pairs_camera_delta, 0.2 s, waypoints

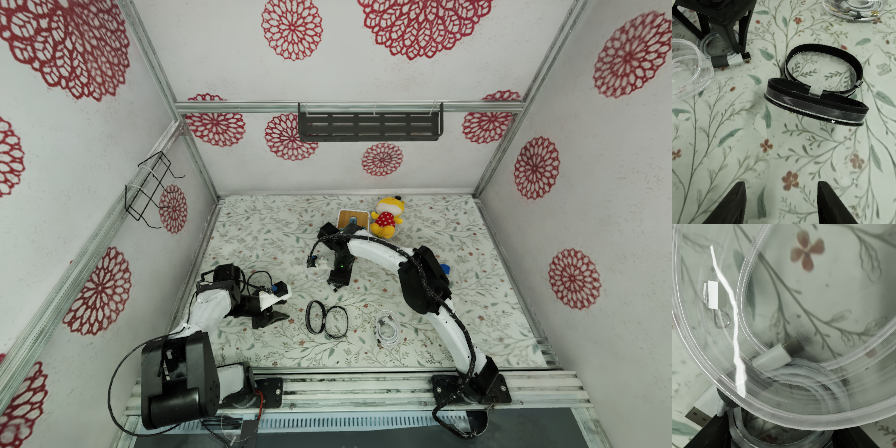R 12 188 970, -10 63 77, 17 -75 64, 58. L -157 254 826, 72 28 64, 27 74 -62, 44. Camera 879, 0 -64 -77

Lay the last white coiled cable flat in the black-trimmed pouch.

R: position x=-7 y=+19 z=-78 rotation rx=+1.1 ry=-7.7 rz=+3.0 grip=-6 | L: position x=+0 y=+0 z=+0 rotation rx=-0.2 ry=-0.1 rz=+0.0
